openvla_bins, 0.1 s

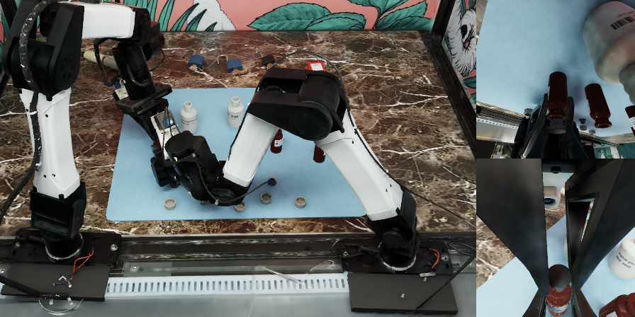R -165 -23 1158, -53 -40 75, 83 -41 38, 24. L -169 -54 1134, 26 86 45, 73 -48 49, 17. Camera 862, 0 -69 -72

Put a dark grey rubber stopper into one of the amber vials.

128 128 128 128 128 128 0 126 132 131 126 126 130 0
